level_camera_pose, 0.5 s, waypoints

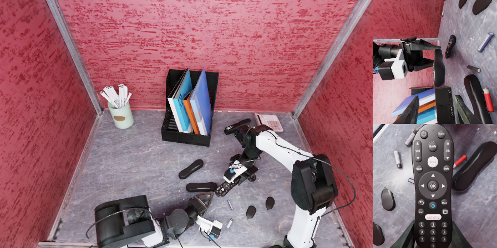R 218 810 388, -29 91 -29, -66 3 75, 45. L 100 791 298, 74 13 66, -9 99 -8, 50. Camera 910, 1 76 65, 100 -1 0
R554702347471591471434503575045 L525698324574513566491599492050

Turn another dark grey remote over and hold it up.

R546699342471593476435499576000 L529698327574512566491599492050
